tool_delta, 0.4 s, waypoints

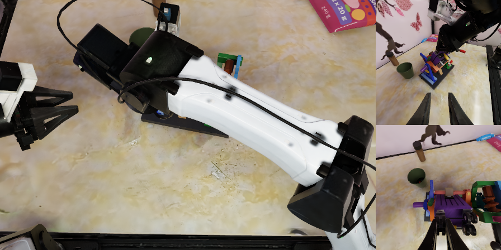R -42 497 336, 11 73 68, 98 4 -19, 16. L -216 477 254, 85 29 43, 45 0 -89, 28. Camera 712, -1 91 41, 100 1 0

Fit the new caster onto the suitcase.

R497500508501500501484 L500500500500500500499
